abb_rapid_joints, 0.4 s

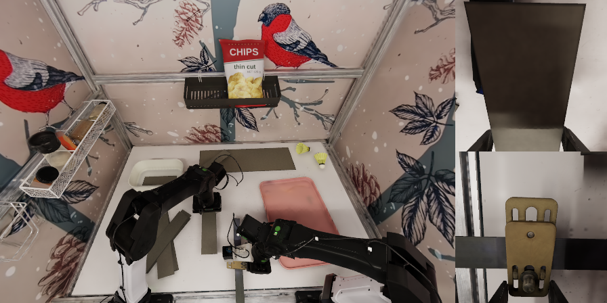R joints 60 80 48 -45 -12 -29, 110 -53 64, -7 30 -95, 100 0 -8, 32. L joints -34 113 86 -62 2 -37, 305 93 57, 0 -2 -100, 5 -100 2, 56. Camera -62 18 811, 68 -1 -73, -2 -100 -1
T_ROB_R: MoveAbsJ [60.3,80.4,48.3,-44.9,-11.8,-29.0], vmax, fine, tool0;
T_ROB_R: g_MoveTo 32.5;
T_ROB_L: MoveAbsJ [-34.1,113.1,85.7,-62.0,1.7,-36.6], vmax, fine, tool0;
T_ROB_L: g_MoveTo 56.2;

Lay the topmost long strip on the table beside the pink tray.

T_ROB_R: MoveAbsJ [60.5,80.6,47.7,-44.3,-11.2,-28.2], vmax, fine, tool0;
T_ROB_R: g_MoveTo 19.0;
T_ROB_L: MoveAbsJ [-39.1,123.9,101.7,-67.6,0.9,-39.1], vmax, fine, tool0;
T_ROB_L: g_MoveTo 43.2;
